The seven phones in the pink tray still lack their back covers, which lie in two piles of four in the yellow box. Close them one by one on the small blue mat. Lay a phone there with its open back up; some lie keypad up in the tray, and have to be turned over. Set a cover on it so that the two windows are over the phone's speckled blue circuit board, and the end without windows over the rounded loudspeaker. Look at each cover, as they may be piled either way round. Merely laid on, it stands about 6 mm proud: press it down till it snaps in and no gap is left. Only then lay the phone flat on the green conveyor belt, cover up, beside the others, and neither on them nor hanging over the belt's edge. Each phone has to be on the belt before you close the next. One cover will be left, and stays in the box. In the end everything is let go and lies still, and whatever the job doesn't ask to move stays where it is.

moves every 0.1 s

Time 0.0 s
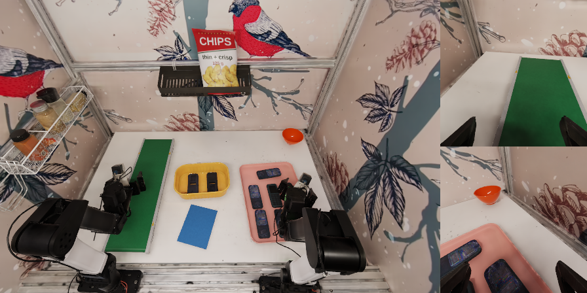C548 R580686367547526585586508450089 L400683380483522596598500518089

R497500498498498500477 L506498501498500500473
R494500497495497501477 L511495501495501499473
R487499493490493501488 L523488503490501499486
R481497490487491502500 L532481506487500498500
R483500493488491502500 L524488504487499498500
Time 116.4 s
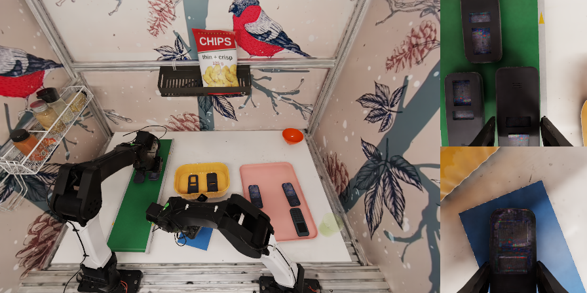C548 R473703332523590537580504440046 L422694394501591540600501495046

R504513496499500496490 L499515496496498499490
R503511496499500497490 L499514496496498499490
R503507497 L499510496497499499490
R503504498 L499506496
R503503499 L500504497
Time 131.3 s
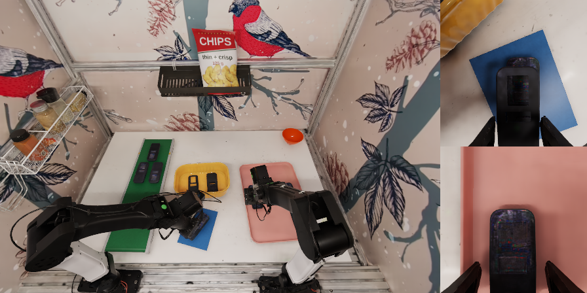C548 R538707364497590544600500506066 L470697331523593530580499441046

L510503504502499498490
L510505504501499498490
L509507504501499498490
L509507505
L507507504
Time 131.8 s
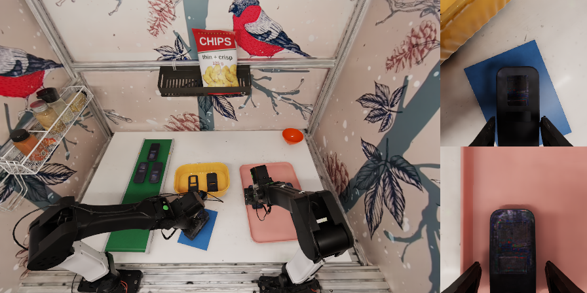C548 R538707364497590544600500506066 L474697332526591532580498440046

L505507503
L504505502
L503503502
L503503502
L502503502
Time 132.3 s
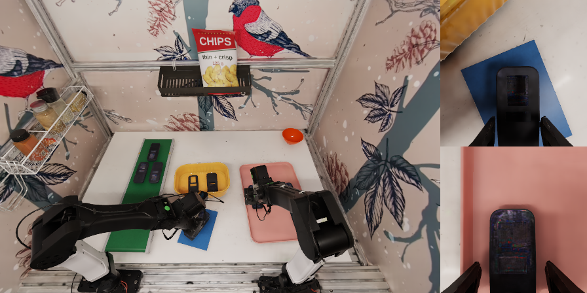C548 R538707364497590544600500506066 L474699332526591531580498440046

L502502502
L502500502
L503498503
L503497502
L502498502
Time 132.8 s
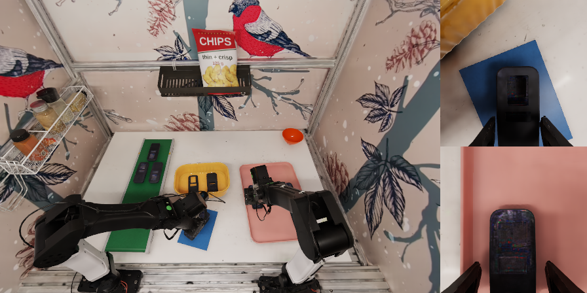C548 R538707364497590544600500506066 L475699332526591531581498441046

hold
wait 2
L499502500
L498505500500500501490
L497507500500500502490
L496509499499500503490
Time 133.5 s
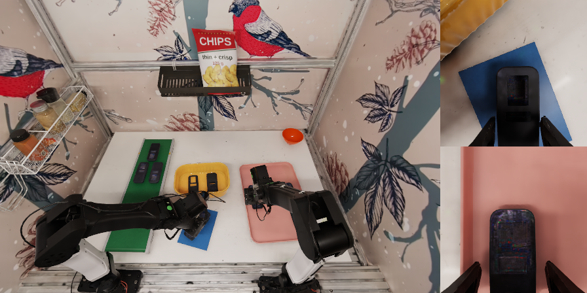C548 R538707364497590544600500506066 L475699332526591532581498441046

L495510498499500504490
L495510498498500504490
L495510498498500503490
L496510497498500503490
L495511497498500503490
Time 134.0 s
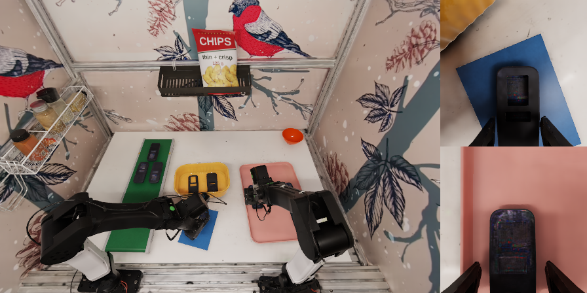C548 R538707364497590544600500506066 L474702332522593531581500441046

L493512495497500504490
L490516493496500505490
L488520492496500506490
L485525489494500507490
L482529487493500509490
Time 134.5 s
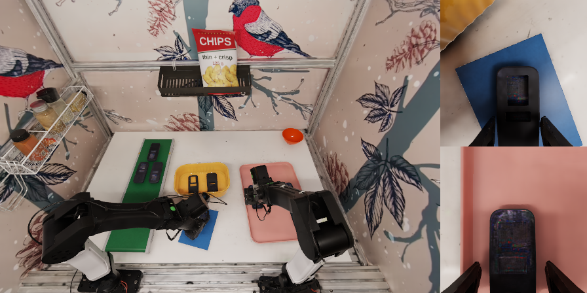C548 R538707364497590544600500506066 L475703332522593531581500441046

L481529487493500509490
L481526486493500509490
L485517489495500506490
L489509492497500504490
L492505494497500503490
L494501496498500501490
L494501496
L494501496
L494501496
L494501496
L494501496
L494501495
L495501495
L495501495
L495501496
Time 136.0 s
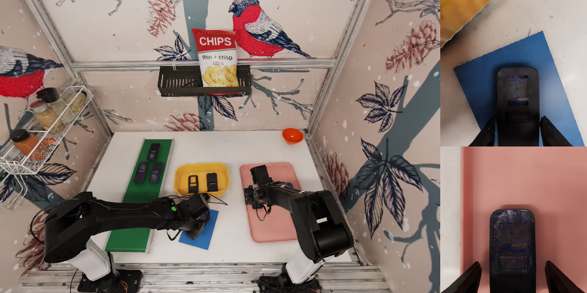C548 R538707364497590544600500506066 L474704332522593530581500441046

L496502496
L497502497
L498502498
L499502499
L499502499
L499502499
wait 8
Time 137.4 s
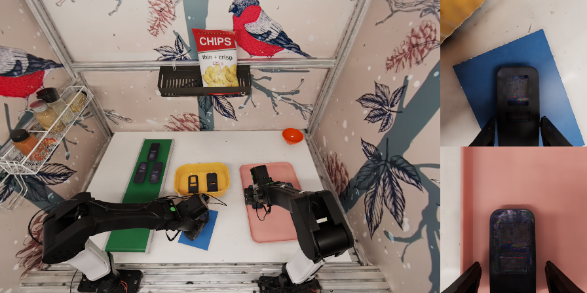C548 R538707364497590544600500506066 L474704331522593530581500441046

R500500500500500500471 L500496501501500499490
R500500500500500500471 L502490501502500498490
R500500500500500500485 L503482502503500495490
R500500500500500500492 L506474504505500492490
R500493502502500500492 L501466507505500492490
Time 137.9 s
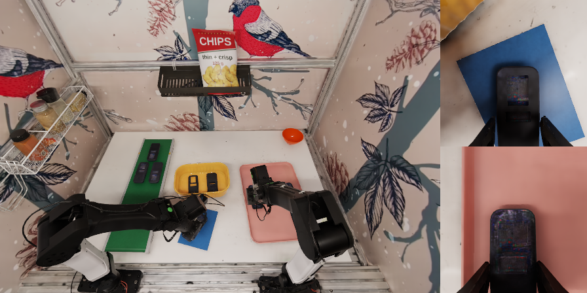C548 R538707364497590544600500506046 L472702330522593529581500441046

R499486504504500501492 L497461510505500493490
R500472502506500501490 L488460512503500496490
R500458501507500501490 L481460513502500499490
R499459503507500501490 L487466512503501499490
R499467504505500501490 L497471510504503497490
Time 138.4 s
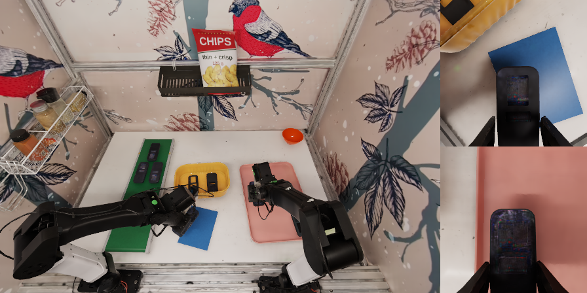C548 R538698364496588548600501506046 L464692331521593529582500443046

R499480502 L503477509504503497490
R499486499 L505479510504502496490
R499484500 L507477511505502495490
R498482504504500501490 L509476512505502494490
R498483506505500501490 L511476513506501494490
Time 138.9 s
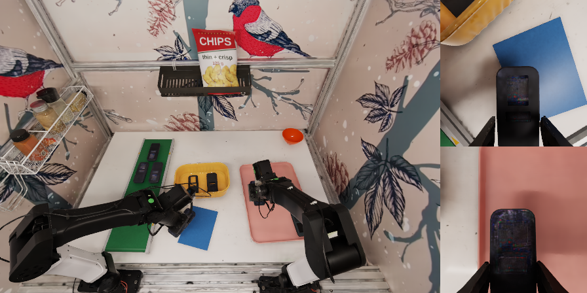C548 R538696363496589546600501506046 L461692331519594527581501442046

R498486506505499501490 L513478513506501493490
R498487506505500501490 L513479513506501493490
R497487506505499501490 L513480513506501493490
R498487506505500501490 L513480513506501493490
R498489506504500501490 L512482511506501494490
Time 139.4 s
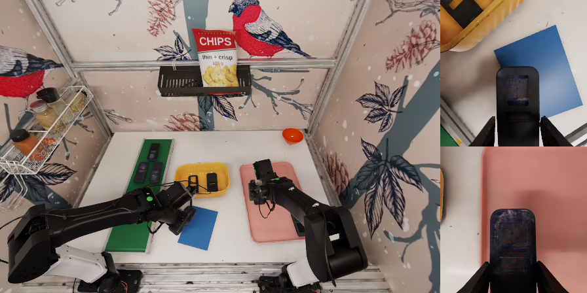C548 R538694363496588548600501506046 L462689332521593529581500441046

R498493505503500501490 L510488508504501496490
R499497503 L506494505503500498490
L503499503
L501501502
hold
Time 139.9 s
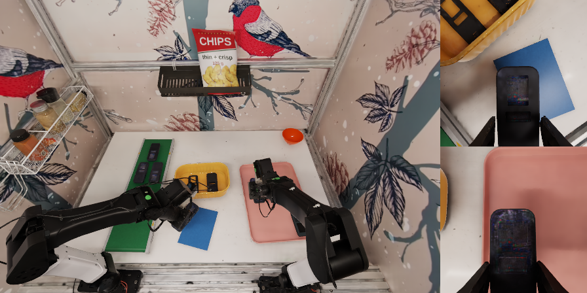C548 R538693364496587549600501506046 L464686334525592531581498441046

hold
hold
L499502500
L499502500
L499502500
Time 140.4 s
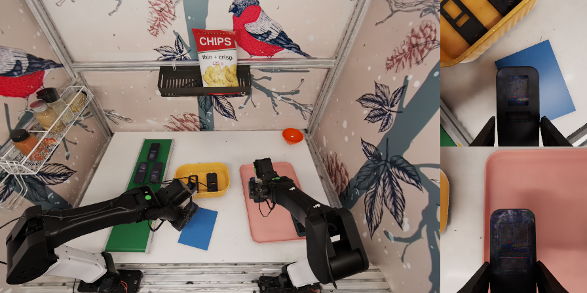C548 R538692364495587550600502506046 L464686334524591532581499441046

L499502499
L499502499
L499502499
R495501494500502500490 L492501501499498500490
R490501489499504500490 L486500502499497500490
R481502478499508500490 L472498503499494501490
R476505469497512500490 L460495503498491501490
R482508469496513499490 L462495500498493501490
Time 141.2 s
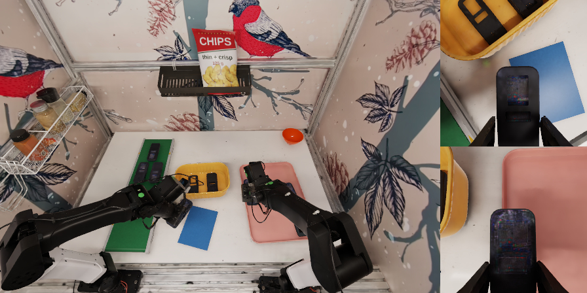C548 R529691359495586551600504505046 L457684337522591535586499448046

R486508468495516499490 L461497501498493501490
R487509468495519498490 L460501501497493502490
R482508463495520498490 L454503503497491502490
R491508472496516497490 L468503499497495501490
R491506477497518497490 L470503501497496500490
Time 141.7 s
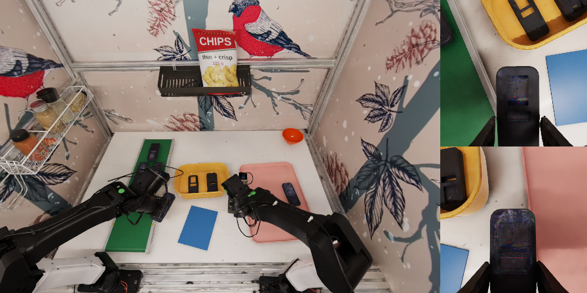C548 R518692348499587549600505492046 L442682342516591539592501461046

R488504480498520497490 L469504504497495500490
R478504477497520497490 L461504509497493500490
R471505478497520498490 L460504510498492500490
R473506480497522497490 L463504511499493499490
R475506482498523496490 L465505511499494499490
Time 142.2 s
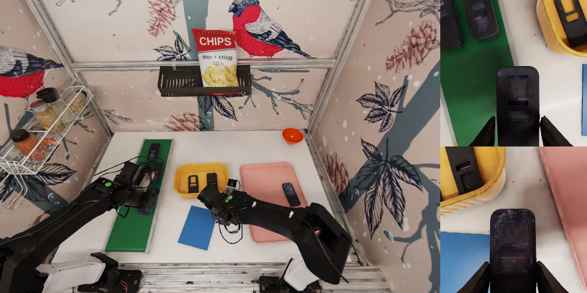C548 R503692339504589546597508476046 L426683349508591541597502477046

R474506484498522496490 L466505514500494498490
R475505487498522496490 L467504517500494498490
R475505488498521495490 L468505518500494498490
R475506488498521495490 L470506519501494498490
R475508488498520494490 L471503522502494497490
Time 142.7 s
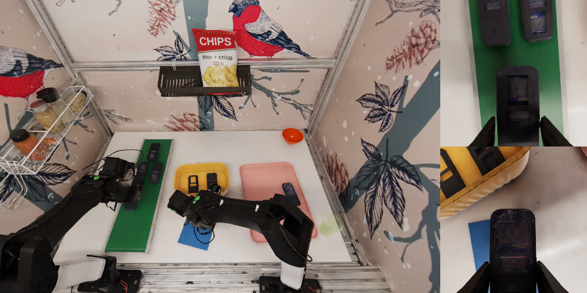C548 R483691335507590542589513457046 L409686355500592540600503492046

R477508488498519493490 L472502524504494497490
R492509490499515492490 L484499520504498497490
R500517491498512490490 L494504515504501497490
R506524492498510488490 L501509512503502497490
R503528493498509487490 L501514509502502497490
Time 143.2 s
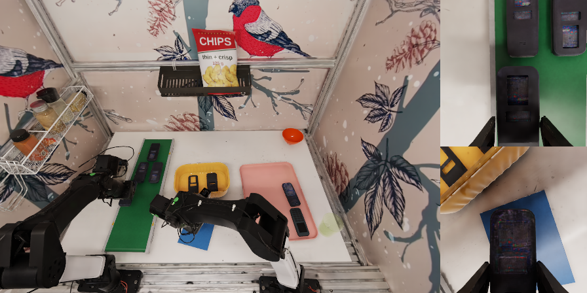C548 R473694333512591539582513444046 L402689361497591542600504498046

R504526493498506488490 L501515505500501497490
R509522494498504488490 L502515501499501497490
R513519496499503489490 L503513500499502497490
R514518497499502489490 L503513499498502497490
R514519496499502489490 L504513498498502496490
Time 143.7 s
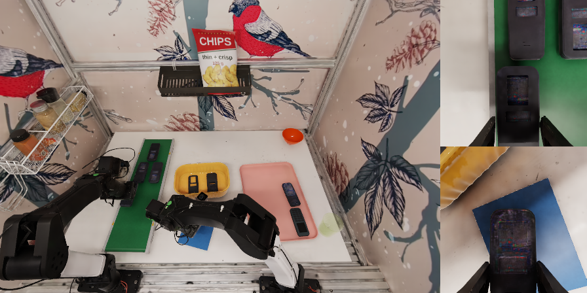C548 R471700332516592537580510441046 L401693362497591541600504498046

R513517496499501489490 L504510498498502496490
R513518497499501489490 L504510497498501497490
R513518497499501489490 L504511497497501497490
R512519497499501490490 L504513496496501497490
R512517497499501490490 L504512496497501497490
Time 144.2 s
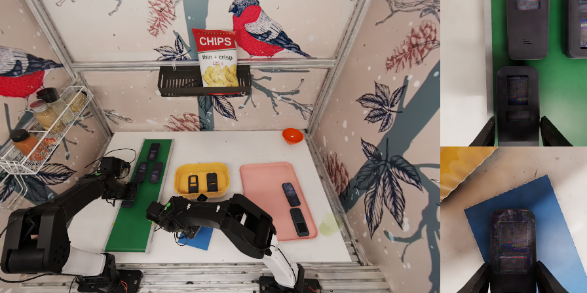C548 R472703332518591536580507441046 L401696362498592538600503498046

R511514497499501491490 L504508496498501497490
R512512497499501491490 L504506497499501497490
R512511497500501491490 L504505496499501497490
R512511497500501491490 L504505496498501497490
R512511497500501491490 L504505495498501497490
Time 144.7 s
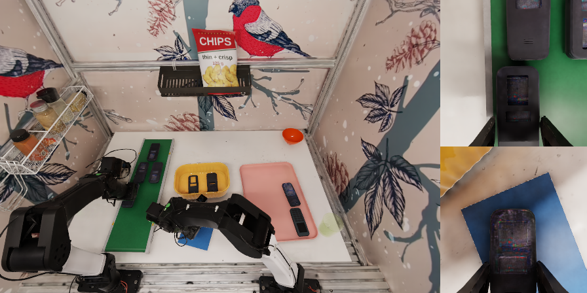C548 R472705332520591536580506440046 L401696363498592538600503498046

R512508497500500491490 L504505495498501497490
R510503498500500493490 L504505495498501497490
R507499499500500496490 L503504496
R505499501 L501502498
R503499501
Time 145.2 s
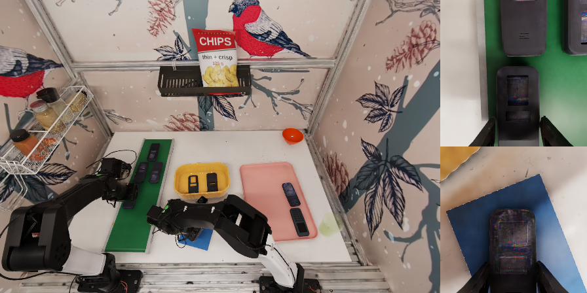C548 R474706331526590535580501440046 L402697362501593537600500498046

hold
hold
hold
hold
R500500501500500500537 L500500499500500500517
R500500501500500500537 L500500499500500500517
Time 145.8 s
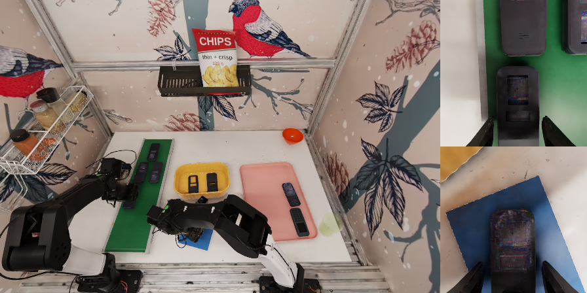C548 R475706331526590536580501440070 L402697362501593537600500497055

R499500500500500500523 L500500499500500500512
R500500500 L500499499
R498493500500500502500 L500497500501500500500
R497487501501500504500 L500494501502500500500
R495477501502500506500 L500488502504500500500
R494468501503500508500 L500482503506500500500
R503456501503498507500 L500475504508500501500
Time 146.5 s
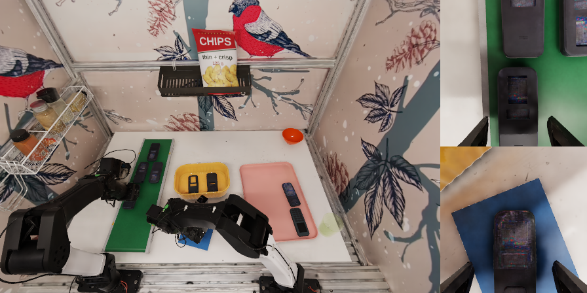C548 R474703332524590536580503440082 L402695362501592540600500497061

R514447501502497506500 L500471504509500501500
R529457500502494504500 L507471505506499500500
R542473499501491501500 L514471507503499500500
R550489498500490498500 L519471509501498500500
R530495501500491499500 L515478507
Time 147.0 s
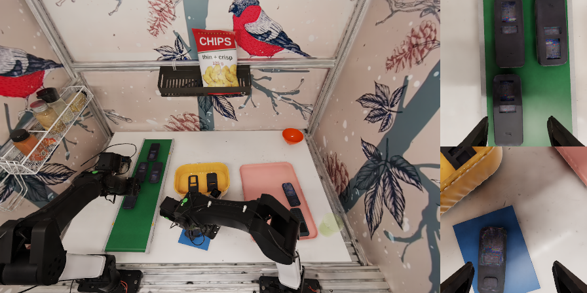C548 R488691331521590538583503445082 L407685364503589545600499495061

R524494502502490502500 L516485505499495501500
R526493503502489503500 L520490504498494501500
R538493501502488502500 L527488508498494502500
R525491504502491503500 L519489508499494501500
R523492503503490503500 L518490509500493501500
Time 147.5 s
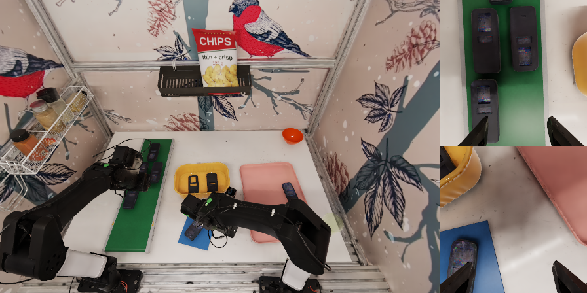C548 R502690331519590540588502453082 L417682366503590543600499496061

R526495503503489503500 L521493508499493502500
R537497500502488501500 L529493510499493502500
R526494502502491502500 L522493509500494502500
R523495503502490503500 L520494509501493501500
R526498502502488502500 L521494510501493502500
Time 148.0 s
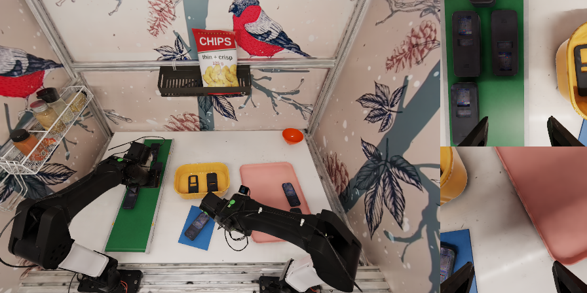C548 R515689331517589542592501461082 L427682368502592540600499499061

R536500500501487501500 L529494513500493502500
R524498500501489502500 L523494510501494502500
R520499500501488503484 L521495509501494502500
R524502499501487502484 L522495509501493502500
R533504498501486502492 L529495512500494502500
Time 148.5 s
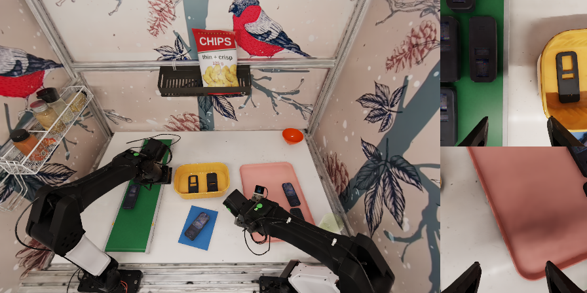C548 R532689331516588544595499468066 L439681372501592539600499501061

R522501500501488502500 L523496509501495502500
R519501501501486502500 L522496508500494502500
R521503501501484502500 L522496508500494502500
R531505500501484501500 L529495512501494502500
R519502501502485502500 L522497508501495502500
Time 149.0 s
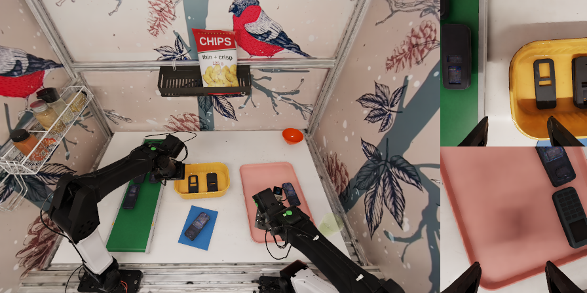C548 R548689329516588544596496474066 L451681376501593538600498503061

R515502503503483502500 L521500506500495502500
R518504504503481502500 L521503507500494503500
R528504504504482502500 L527504510500494502500
R516501506505483502500 L521504507501495503500
R513500509506479501500 L516508505501496502500
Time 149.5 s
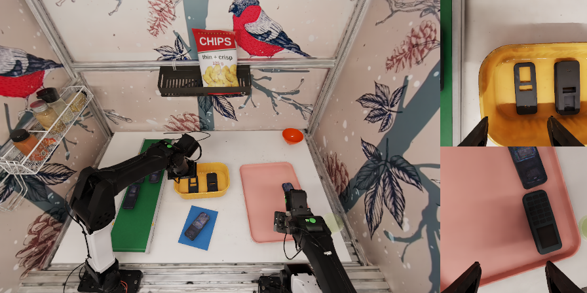C548 R562691327514589543598494481066 L461683378501593536600497505061

R515501511507478501500 L511511505501496502500
R526501510507480501500 L513514507502496501500
R516499512508481500500 L513511508503496501500
R510499514509479500500 L511511507504497500500
R508498516509480500500 L507511507504497500500
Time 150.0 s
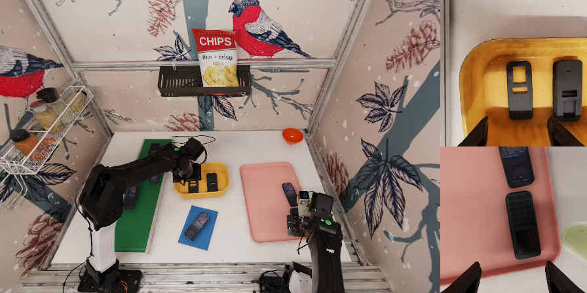C548 R574693326509590542599493492066 L465689378500594535600497507061

R512498514509483501500 L504512507504497500500
R510496515510485500500 L502517504502498501500
R507493517511485500500 L501517502501498502500
R506491518511487499500 L501515502501498502500
R503489518511489499500 L500510502502498502500
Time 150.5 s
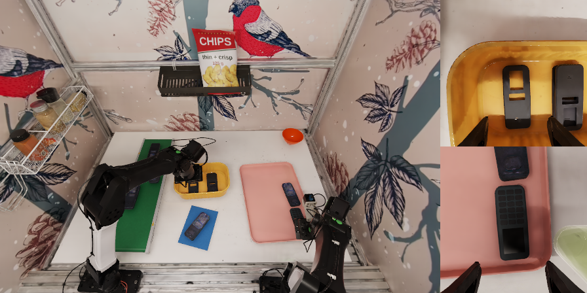C548 R579696325504591541600495501066 L466692380502593536600495507061

R501490519510491499500 L500511501
R500492518509493500500 L500512501
R501495517508494501500 L500513501
R501496517508495502500 L500514501501498501500
R501494517508496501500 L499512500
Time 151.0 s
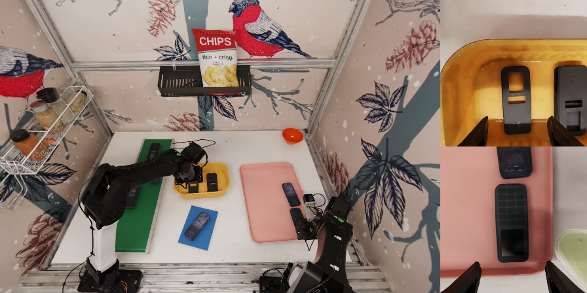C548 R580698326501592540600497504066 L466695380502593537600495507061

R500491517509496501500 L499510500
R500489517510496500500 L501506500
R499489517510496500500 L501506500
R499490516510496500500 L500506499
R499490516510496500500 L499506500
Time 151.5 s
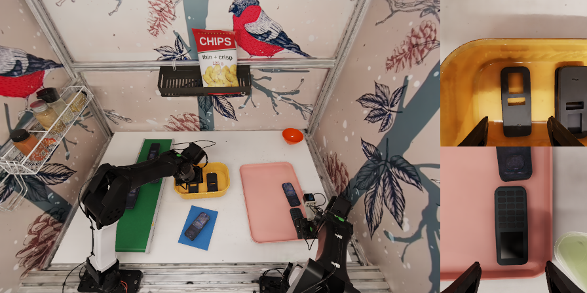C548 R580697327501591541600497505066 L466696380502593537600494508061

R499491514509497500500 L499505499
R499492510507498500500 L499504499
R499494506504499500500
R500497502
hold
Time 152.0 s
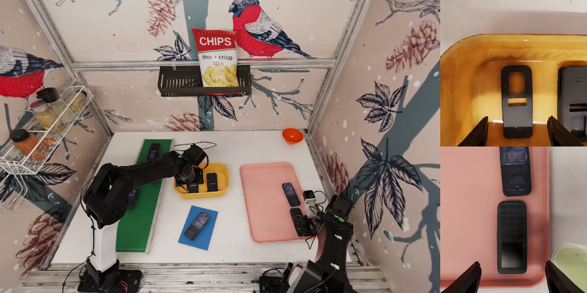C548 R579695330499588547600497507066 L466697380501593537599496509061

hold
hold
hold
L501507500500500502500
L502513501
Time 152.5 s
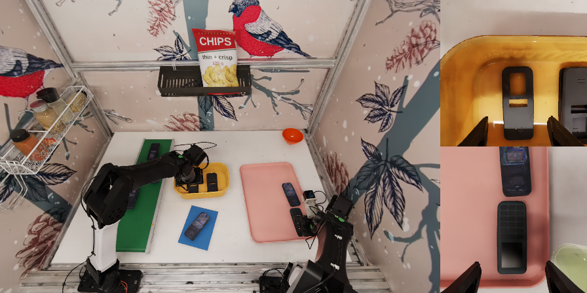C548 R580695330499588547600497507066 L466698380499593537600497509061

L502512500
L502511501500500502500
L502509502
L502506502
L502506502500500501500
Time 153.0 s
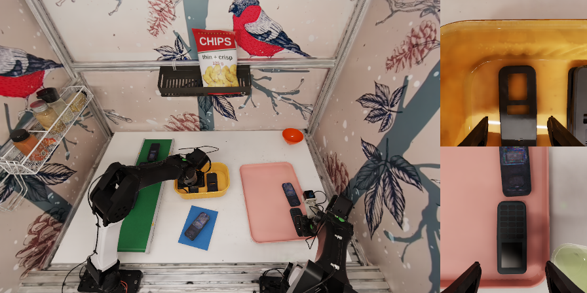C548 R580695330499588547600497507066 L466703380497593537600500509061

L501506501
L501506501
L501506501500500501500
L501506501
L500506501499499501500
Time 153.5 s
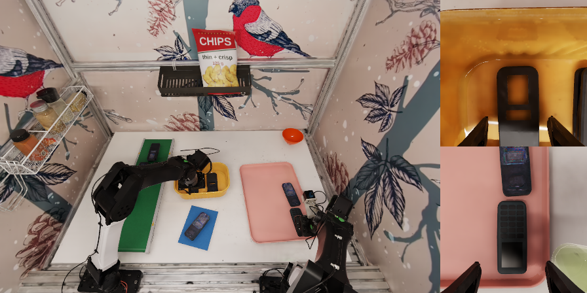C548 R579695330499588547600497507066 L466706380496593536600501509061

L500504500
hold
L501498501
L501498501
L501497501
L501497501
L501498501
L501498501
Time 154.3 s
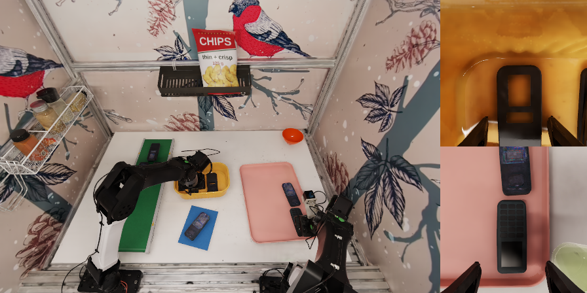C548 R580695330500588547600497507066 L466707380495593535599502510061

L501498501
L501498501
hold
hold
hold
hold
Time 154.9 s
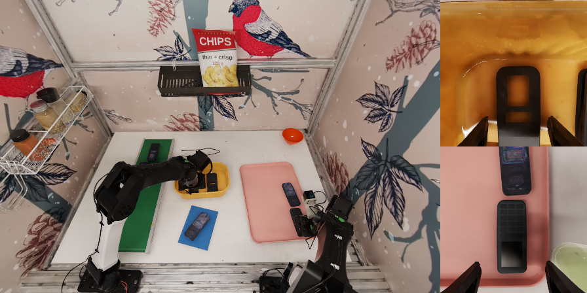C548 R580695330500588547600497507066 L466707380495593535599502510061

R500502500500500500491 L500500500500501500476
R500503500501500500491 L500500500500501500476
R500505500501500500495 L500500500500500500487
R499507500 L500500500500500500491
R498509499 L501494502501500499491
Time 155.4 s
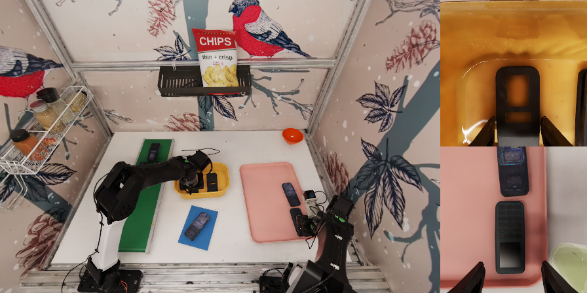C548 R580695330500588548600496507058 L466707380495593535599502510046

R497512498 L502487503503501498492
R497514497 L503479504504501497490
R498515497 L503472504505500496490
R498516498 L502457503504500496490
R497516498 L501443503503500497490
